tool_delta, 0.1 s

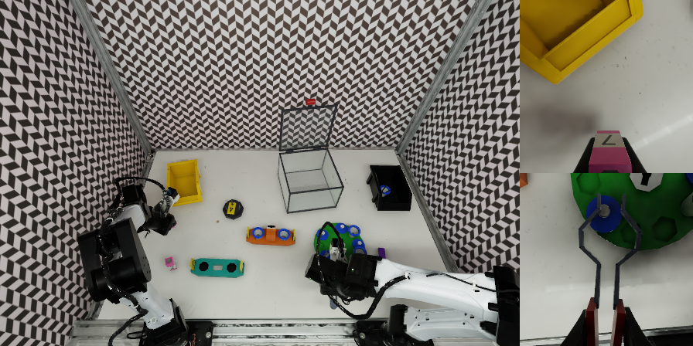R 206 804 244, 4 95 32, 100 -2 -7, 27. L -326 833 459, 20 88 43, 90 0 -44, 23. Camera 886, -1 77 63, 100 1 0

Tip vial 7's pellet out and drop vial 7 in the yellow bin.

R500500500500500500501 L511504517494503511494
